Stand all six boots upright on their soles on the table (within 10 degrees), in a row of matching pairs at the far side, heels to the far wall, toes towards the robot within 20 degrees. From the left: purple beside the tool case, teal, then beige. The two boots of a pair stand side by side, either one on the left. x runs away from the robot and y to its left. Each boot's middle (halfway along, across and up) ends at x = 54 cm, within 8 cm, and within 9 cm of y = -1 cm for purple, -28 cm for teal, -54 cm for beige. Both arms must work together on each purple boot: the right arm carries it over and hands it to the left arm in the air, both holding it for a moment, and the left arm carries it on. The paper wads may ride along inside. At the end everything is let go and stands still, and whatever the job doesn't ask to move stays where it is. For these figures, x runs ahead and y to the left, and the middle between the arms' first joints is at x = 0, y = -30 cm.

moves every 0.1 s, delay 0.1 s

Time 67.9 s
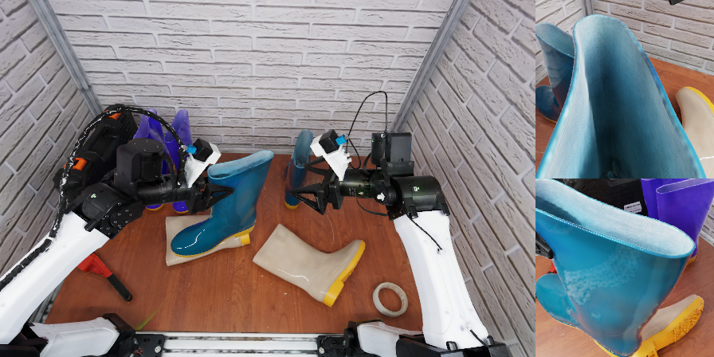C551 R521618348415537538544509589089 L482623349582536544547500412047

R512486552502519505500 L498479558506472499490
R510485543503516504500 L497479551506475498490
R510484543504516504500 L498478553507473497490
R511483543504517504500 L499477554507471496490
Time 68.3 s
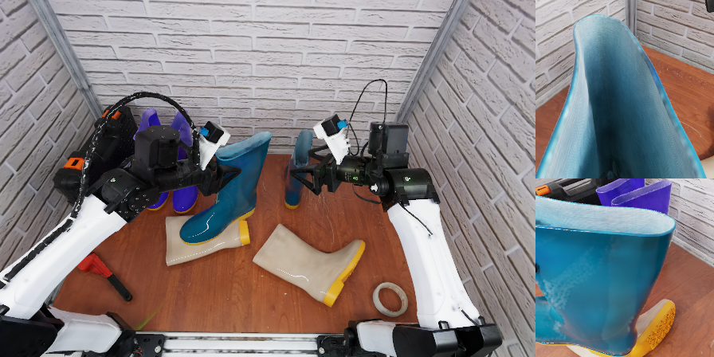C551 R524618360420536549556514581089 L484622362573537558562501421047

R509485537504514504500 L498478546506474496490
R507487526504510502500 L501477547507472495490
R505488516505506501500 L501476549507469493490
R504488511505504500500 L507476552507466492490
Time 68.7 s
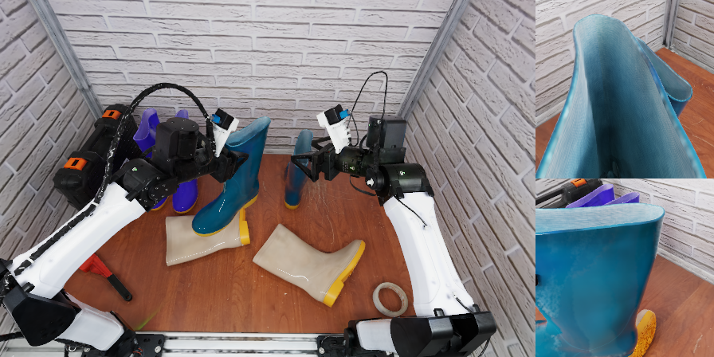C551 R525617368425534557564517575089 L488621372561537570575501434047

R503489509506503500500 L509478553507465490490
R503490508505503500500 L510483551508464489490
R503491508505502500500 L509487549509463489490
R502492507504502500500 L500486539509469490490
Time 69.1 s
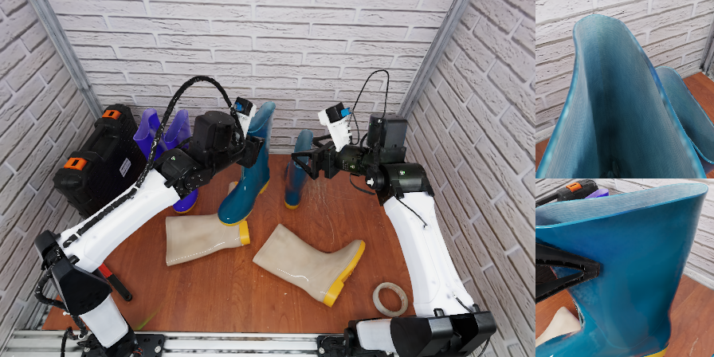C551 R526616369426533559566516574089 L498621385545534582588498452047

R502494505503501500500 L498490537509471491490
R501498504 L496493536510473492490
R501500502 L499495539511472493490
L498503541511474495490
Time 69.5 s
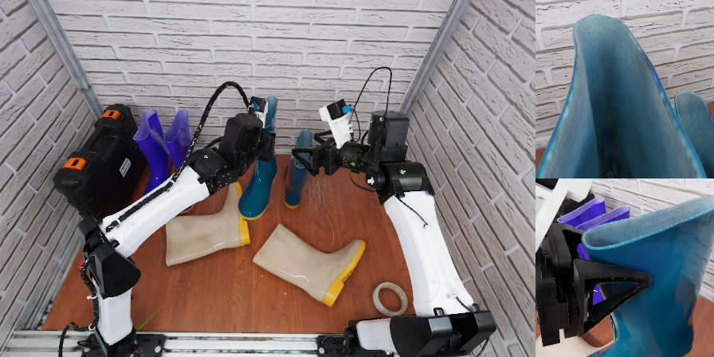C551 R526614370427531561566513574089 L504625394531530590595496468047

L498509539510477497490
L495512538509479498490
L490501528508482498490
L487500528509484499490
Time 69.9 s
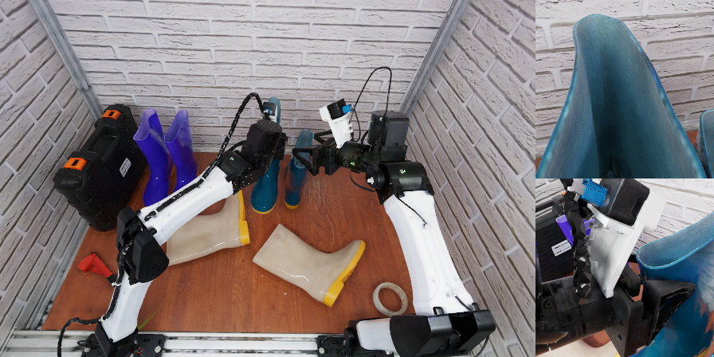C551 R526614370427531561567513573089 L509635405520528594598498479047

L485501528509485500490
L484505534510484500490
L481513538509484502490
L479520538508485504490
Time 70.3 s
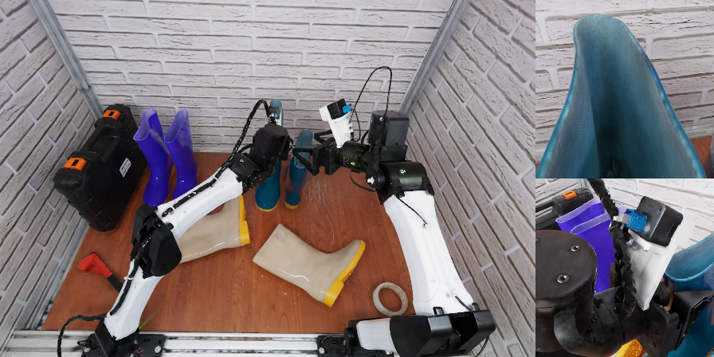C551 R526614370427531561567513573089 L511641411517526595599499483047

L478516532507486504490
L478511528507487504490
L479504524508487502490
L481497521509488501490
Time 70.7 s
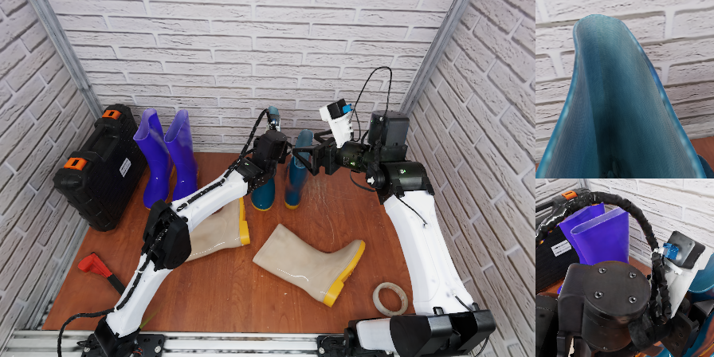C551 R526614370427531561567513573089 L510654419512528595599505486047

L481493518509488500490
L481492516508489500490
L481493514508489500490
L481493514507489500490
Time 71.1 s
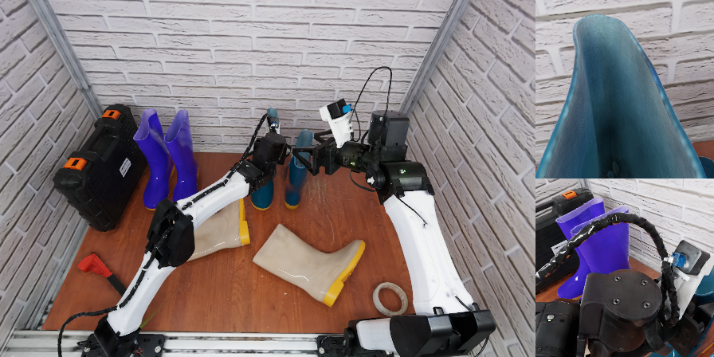C551 R526614370427531561567513573089 L510658422511526596599506487047

L481495513507489500490
L481497512506489501490
L482499512506490501490
L482499512506490501490
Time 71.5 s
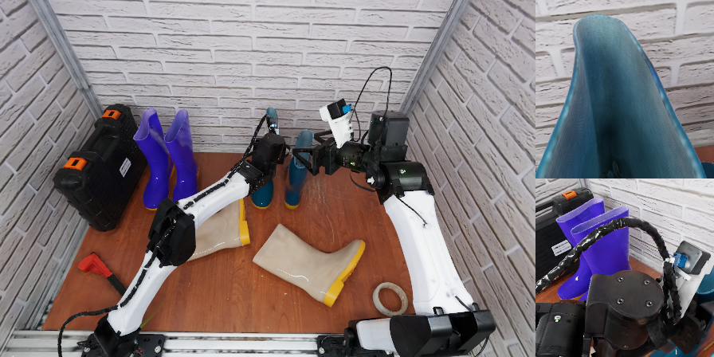C551 R526614370427531561567513573089 L509659424511525596599506487047

L482498511505490501490
L482498509505490501490
L483498508504490502490
L483497508504490502490
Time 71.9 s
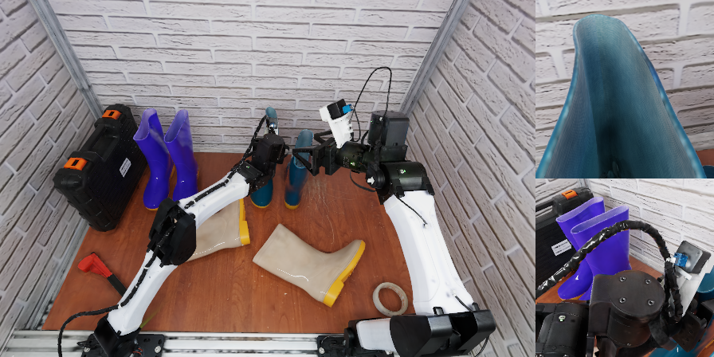C551 R526614370427531561567514573089 L509660425510524597599506488047

L483497507504490501490
L483496507504490501490
L483494507504491501490
L484493505504491501490
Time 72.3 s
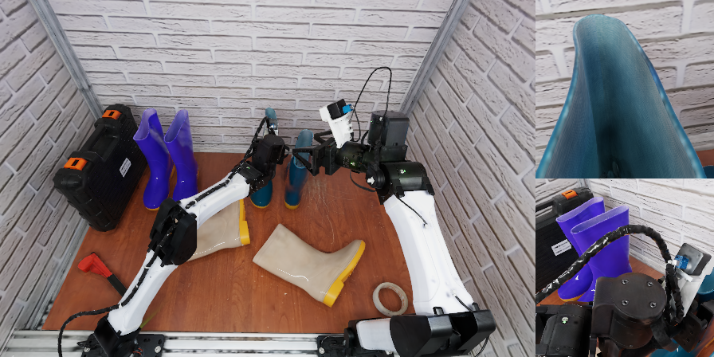C551 R526614370427531561567514573089 L508661426509523597599507489047

L487493504503493501490
L492495502502495500490
L497497500
L501498498
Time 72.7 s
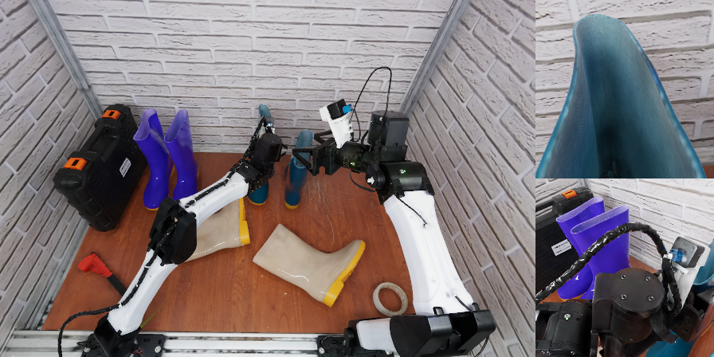C551 R526614370427531561567514573089 L504659428502520598600508497047

L503499498
L504500498
L503500498
L503503498499501498490
L502505498499501497490
L503511498499501496490
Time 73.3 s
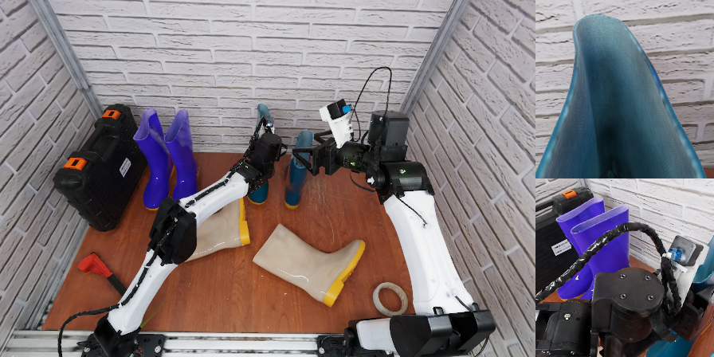C551 R526614370427531561567514573089 L504659428501520598600508498047

L503517498498501495490
L502517498498501496490
L502515498497501498490
L502510498498501499528
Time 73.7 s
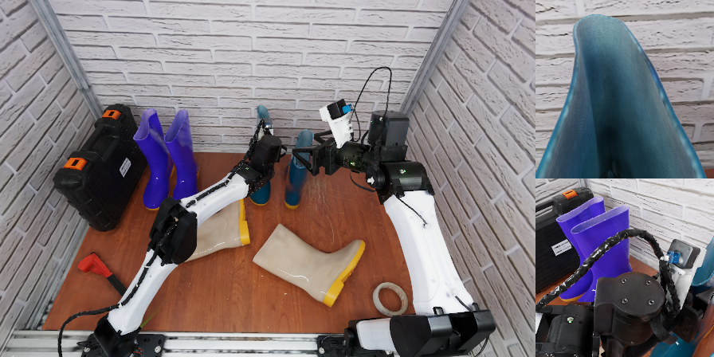C551 R526614370427531561567514573089 L504661428501520598600504498047

L502508498498501499528
L502508498498501499524
L501520496494502503500
L501526496492502505500
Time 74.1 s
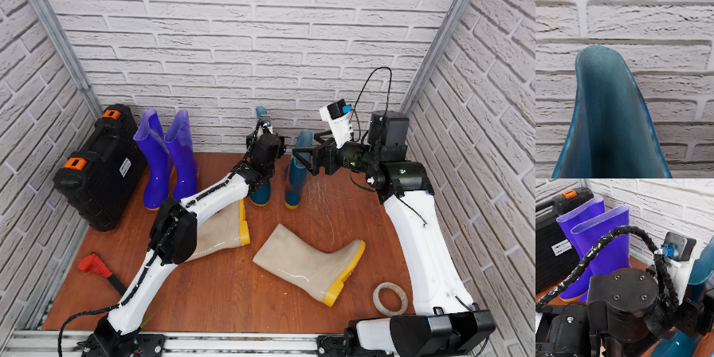C551 R526614370427531561567514573089 L504656428501514599600498499074

L501526496492502506500
L501521496492502505500
L500516497494501505500
L501509486495501504500
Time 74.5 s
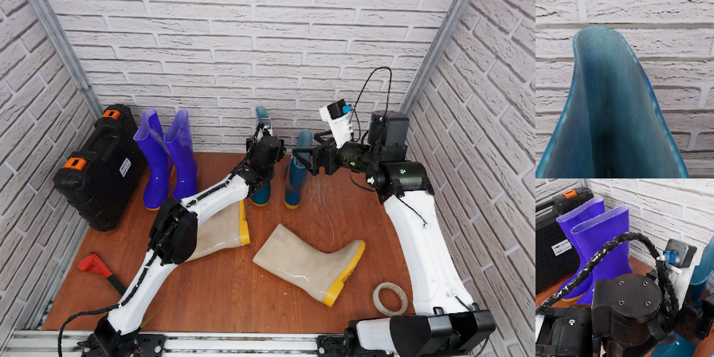C551 R526614370427531561567514573089 L504660428501518598600500499074

L502502476496501502500
L499497464495501501500
L497490458494501499500
L494489467496499499500
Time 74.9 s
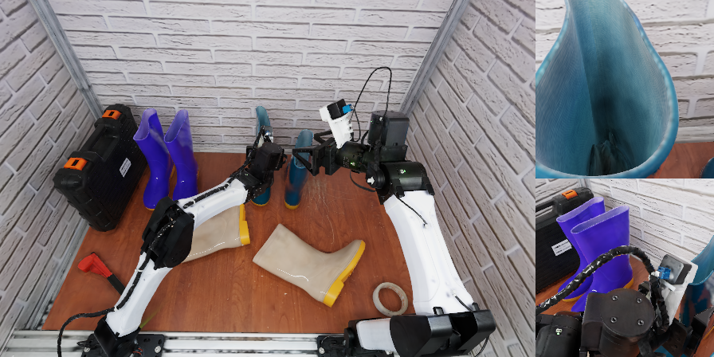C551 R526614370427531561567514573089 L504664419503526597600504496074

L488497477491498499500
L483510484486498500500
L479525483480498502500
L476530483476499503500
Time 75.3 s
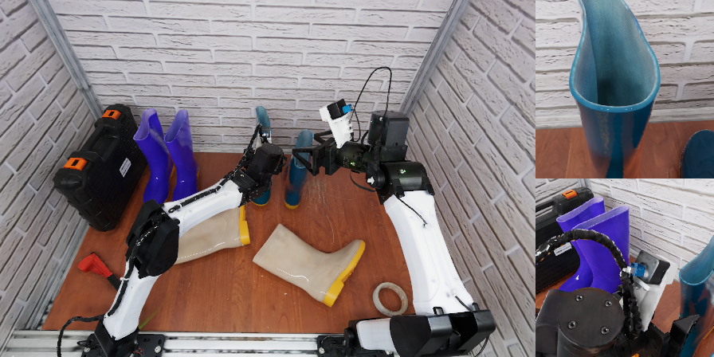C551 R526614370427531561567514573089 L503660410505533594600501494074

L473531481474499503518
L472530479473499503518
L472525477473499502509
L474521476473499501500
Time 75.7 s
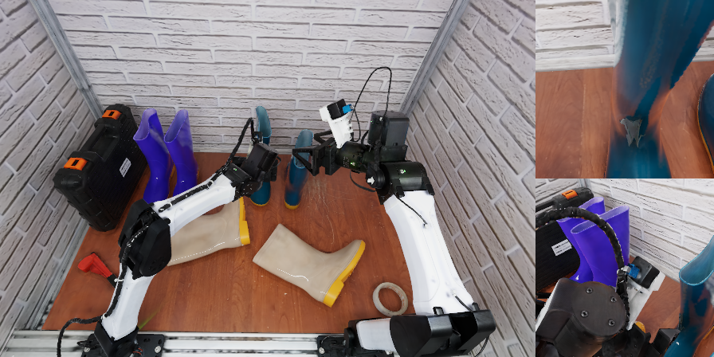C551 R526614370427531561567514573089 L496669404503555583600504494091

L473520476473498501500
L473522476473498501500
L473526475473498502500
L473530474472498502500
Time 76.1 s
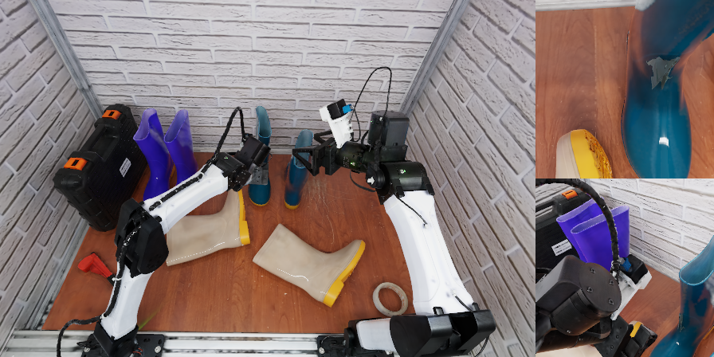C551 R526614370427531561567514573089 L488673398502574567600502495091

L476533475473499503500
L479534479475499503500
L484535483480499504500
L489538489484499504500
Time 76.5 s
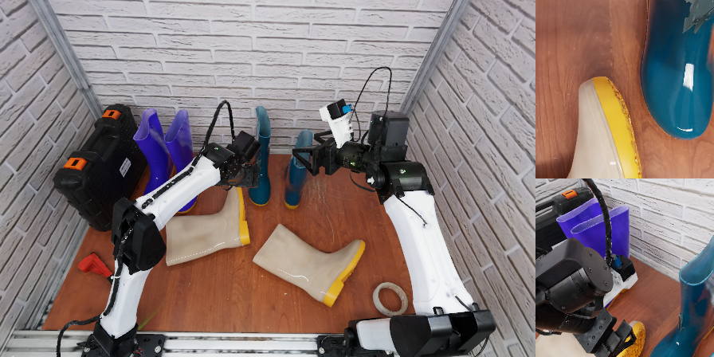C551 R526614370427531561567514573089 L482676392502586550600500496091

L492538494488499504500
L494537498490499504500
L493537500491499504500
L493537501492499504500
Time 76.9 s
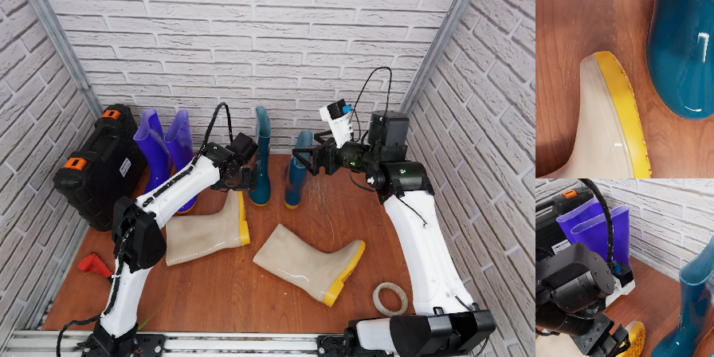C551 R526614370427531561567514573089 L480679389502590544600499496091

L493536501492499504500
L494534503493499504500
L495532504494499504500
L495529504495499504500
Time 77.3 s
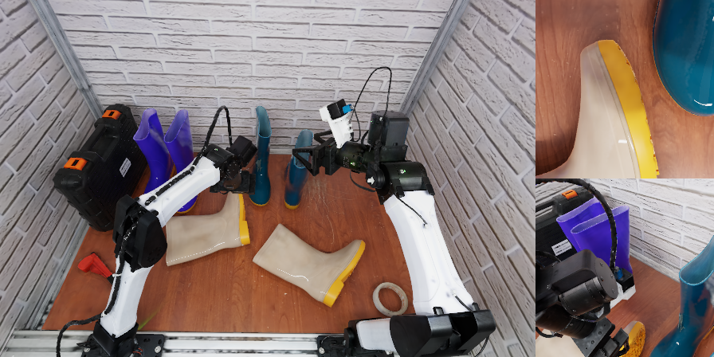C551 R526614370427531561567514573089 L480683389502592540600500496091

L495527503496499504500
L496525503496499503500
L495524503496499503500
L496521504496499503500
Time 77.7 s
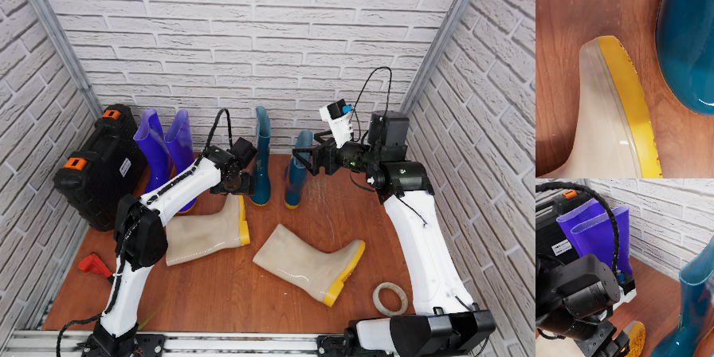C551 R526614370427531561567514573089 L479685389501592539600500496091

L495520503496499503500
L496518503497499503500
L498511501498500502500
L499504500
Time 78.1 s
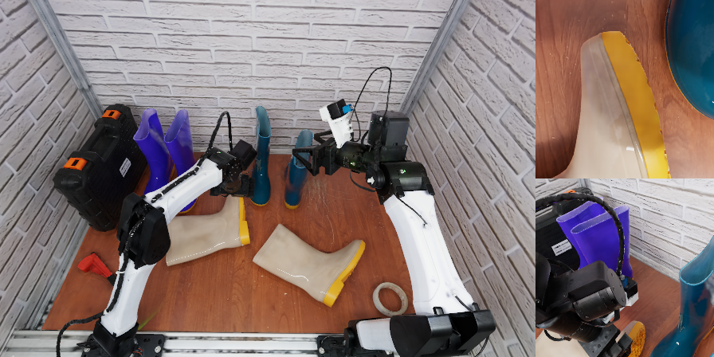C551 R526614370427531561567514573089 L478690389499593537600502497091

L500500500
hold
L499512507
L498524513501501500500
L498536516
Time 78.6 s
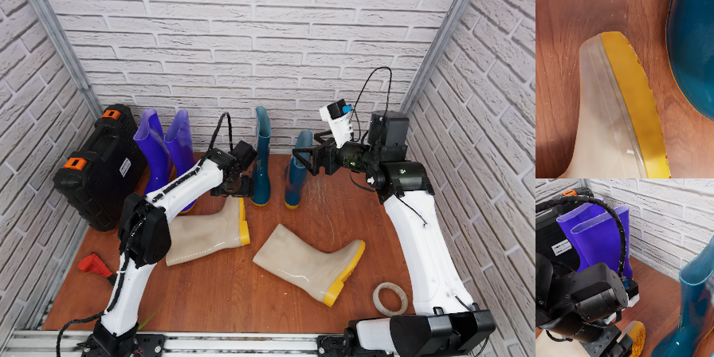C551 R526614370427531561567514573089 L478691390499593537600502497091

L498543516501502500500
L501539514
L504532513502502498500
L505525513503502498500
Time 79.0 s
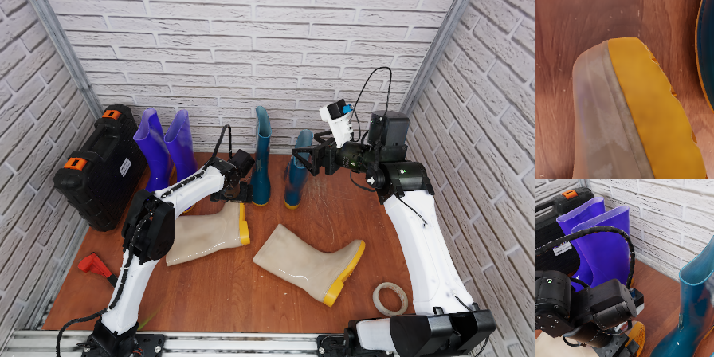C551 R526614370427531561567514573089 L476704393498593536600504497091

L505522512502502498500
L503516508
L502509505
L502504502500501499460
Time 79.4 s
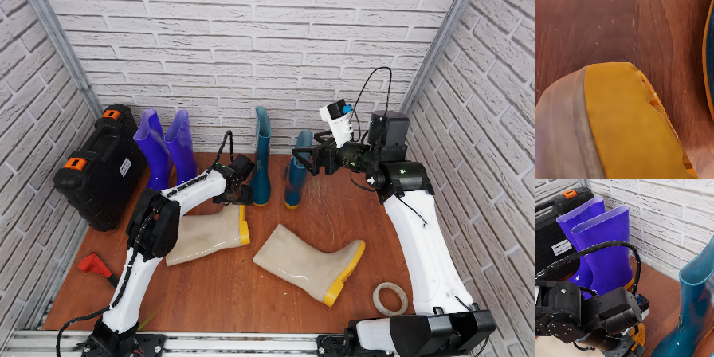C551 R526614370427531561567514573089 L477711396499593537600502497091

L502501501500501499460
L502502500500501499460
L503502500500501499460
L503501500500501499460
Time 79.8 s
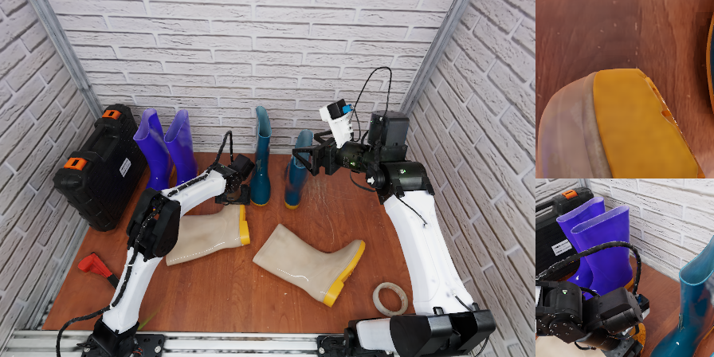C551 R526614370427531561567514573089 L477711397499593538600503497074

L502501500
L502501500
L502501500
L502501500
L501495499502503505490
L500488498504505510490
L498478497506508516490
L496469496508510522490
L494461494509512527460
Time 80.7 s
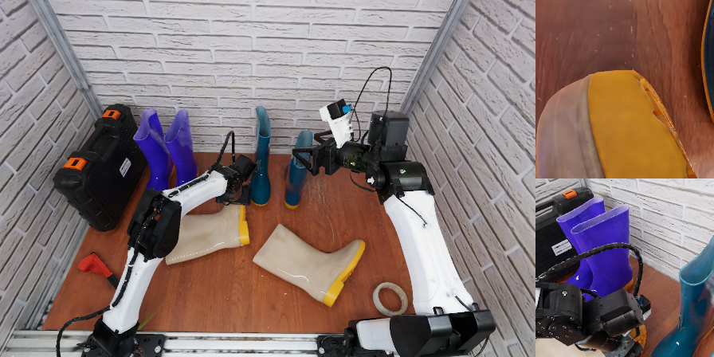C551 R526614370427531561567514573089 L477710397496592540600507493072

L491455494510511530460
L488450497511510530460
L485447500513509530460
L484447500514509530490
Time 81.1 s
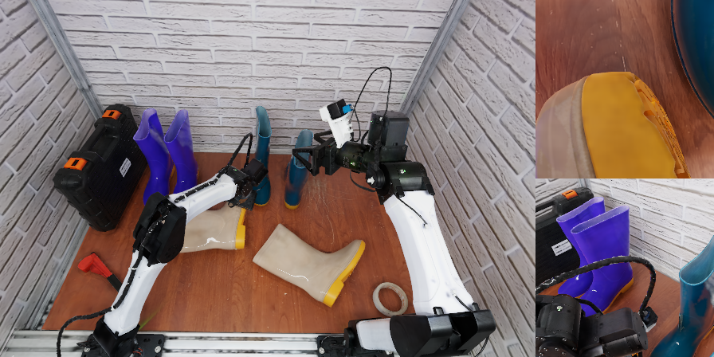C551 R526614370427531561567514573089 L479705394482587547594529480071

L483447499514509531490
L484446498515510531490
L485445498516510532490
L484445497516510532490
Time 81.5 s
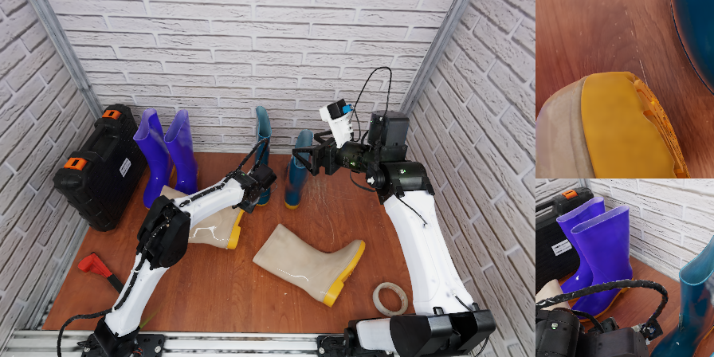C551 R526614370427531561567514573089 L479701393470578555581552472071

L485440498518510531490
L486437500520510530490
L487434500521510529490
L490435501522509529490
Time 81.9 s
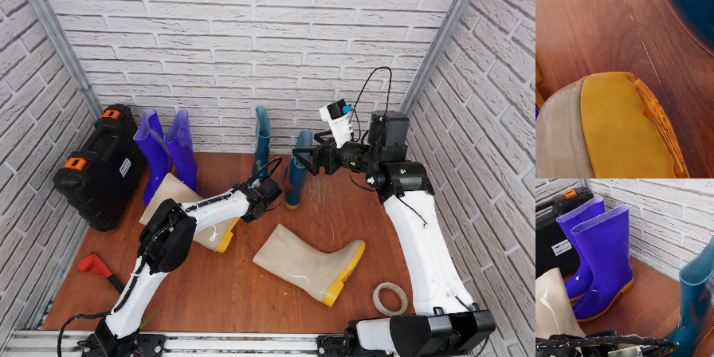C551 R526614370427531561567514573089 L478702389461566564561571465071

L491438502523509528490
L492442502522508527490
L493444502522506525490
L505422501521506519490
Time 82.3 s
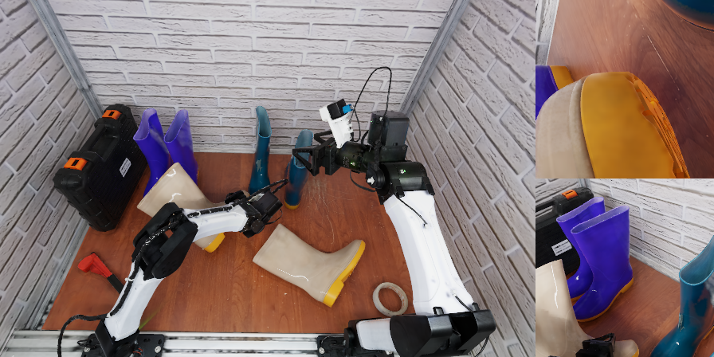C551 R526614370427531561567514573089 L477703387459551576537585463071

L506419502520503512490
L504418503518500507490
L496427502517496505490
L501422497515499507490
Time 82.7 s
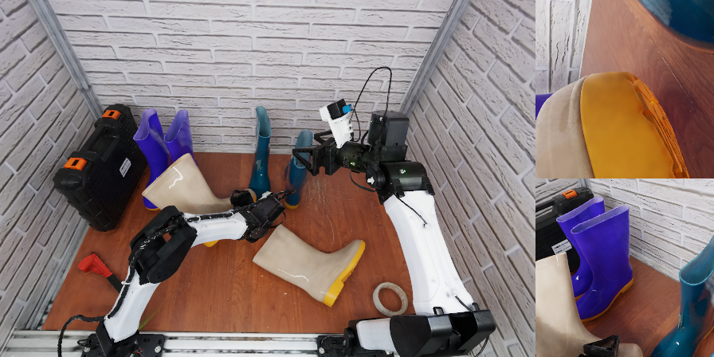C551 R526614370427531561567514573089 L482697387464542583527590466071

L512425491514504509490
L509427492514503508490
L517427487515506506490
L512433489514504505490
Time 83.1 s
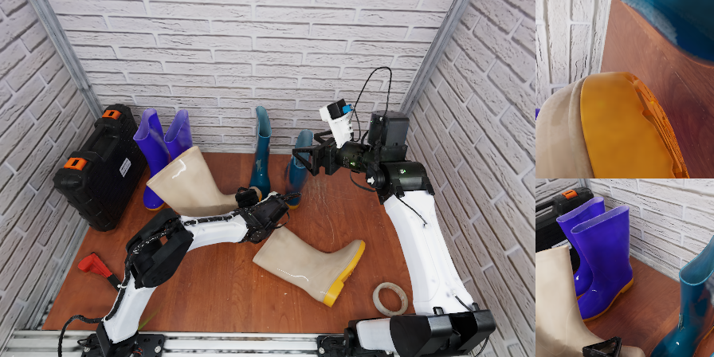C551 R526614370427531561567514573089 L487691386470538587519592466071

L516437486514507505490
L523437484514511504490
L516439487514508502490
L521438489513512499490
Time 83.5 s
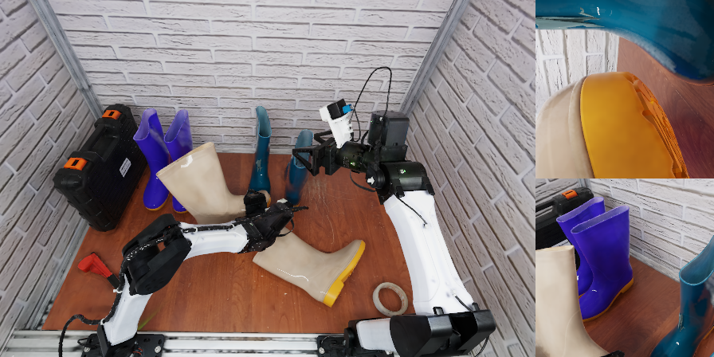C551 R526614370427531561567514573089 L495688381480534592508594467071

L523437491512515496490
L526437491511519494490
L529436492511521492490
L531436492511523490490
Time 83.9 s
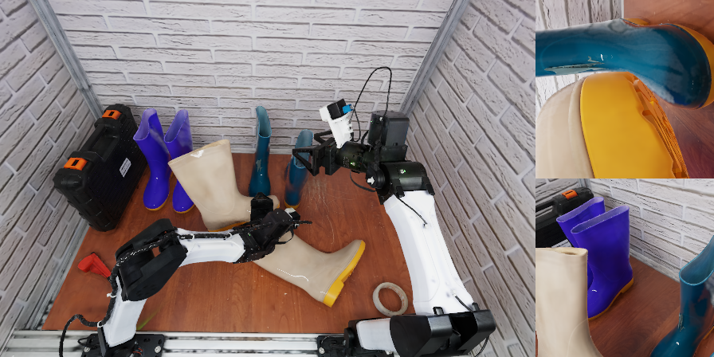C551 R526614370427531561567514573089 L502686377497533594499594467071

L533436491511524489490
L532436491512525488490
L532435490513525487490
L532433489514525486490
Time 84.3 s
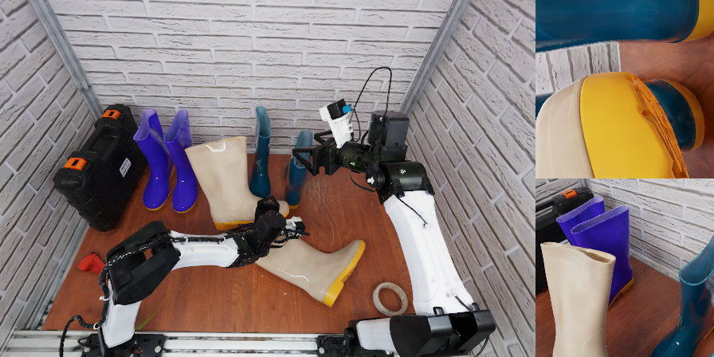C551 R526614370427531561567514573089 L510686373522536591491593465071

L524432494514517486490
L516430498514510486490
L509428502514503486490
L505429504514500486490
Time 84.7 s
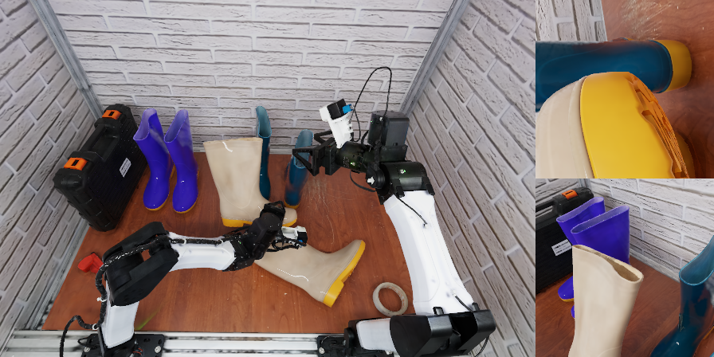C551 R526614370427531561567514573089 L517687369539537584486593466071

L511428501514506485490
L510428501514506485490
L516431495514512484490
L520439491514517485490
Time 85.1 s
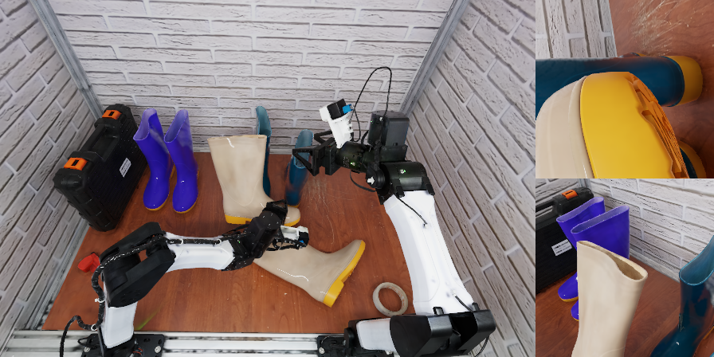C551 R526614370427531561567514573089 L519683368546534582486594469071

L523446487514522486490
L524448487514522487490
L519445491514517486490
L518442492514515485490
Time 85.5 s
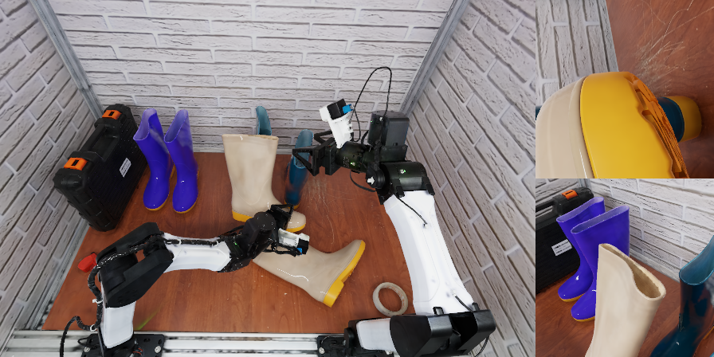C551 R526614370427531561567514573089 L524683363562532572483595473071

L516443493514514485490
L514444495514512486490
L512445497513510486490
L511446497513509486490
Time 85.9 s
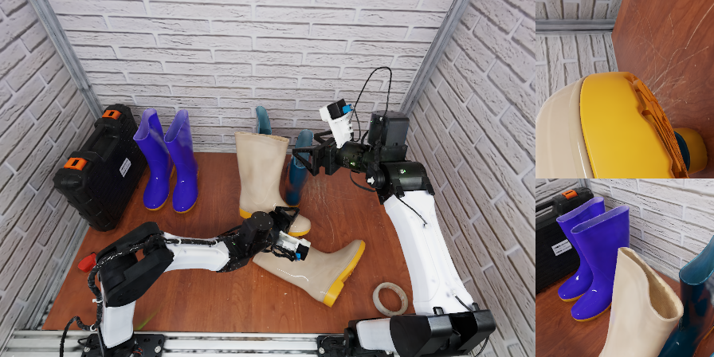C551 R526614370427531561567514573089 L528682360572529563482595476071

L511447497513509486490
L511448497513509486490
L510449497513509486490
L508450500512506486490
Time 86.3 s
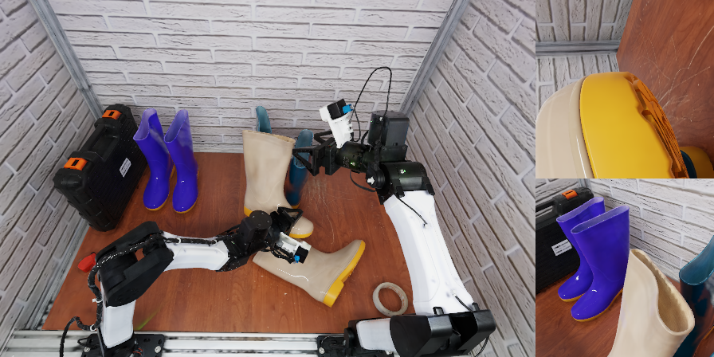C551 R526614370427531561567514573089 L530681357578527556481596479071

L506451502512504486490
L505452504511501487490
L504452505511500487490
L503453505511500488490
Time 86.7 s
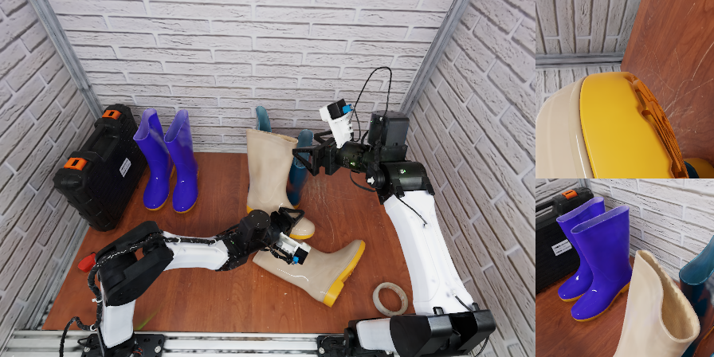C551 R526614370427531561567514573089 L531680356581526553482596480071

L503453505511500488490
L503454505511500488490
L503457505509500488490
L503462503508500490490
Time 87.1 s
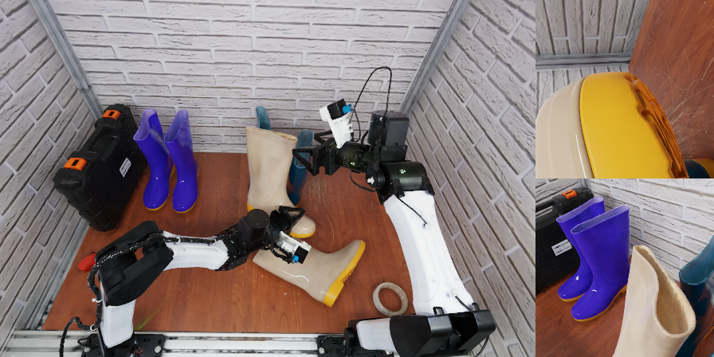C551 R526614370427531561567514573089 L531678357581522554484597483071

L503467502506500491490
L502473501505500493490
L502480501503500495490
L501490500
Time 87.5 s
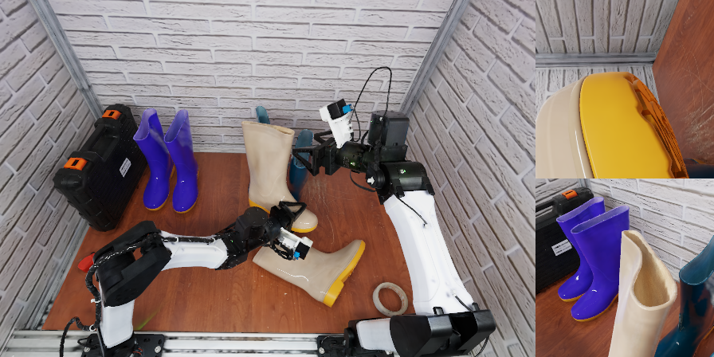C551 R526614370427531561567514573089 L532670358583513555492599489071

hold
L500507499
L500508499498500502490
L500509499498500503490
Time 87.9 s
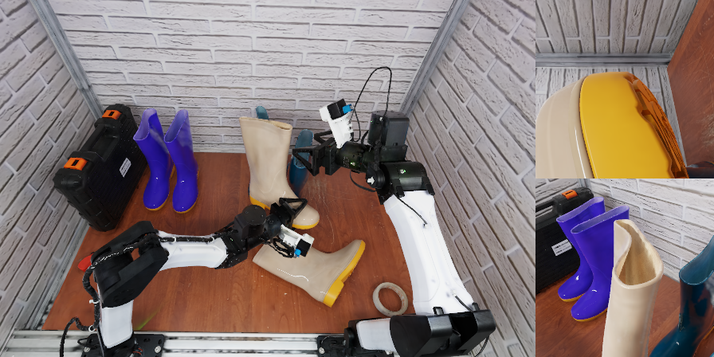C551 R526614370427531561567514573089 L532667358583509555495599491071

R492509509497499500500 L500508499498500502490
R483518518494499500500 L500508499
R483518519494499500500 L500508499
R477518522495500500500 L500507499
R475513523 L500507500
R471508524 L500506500
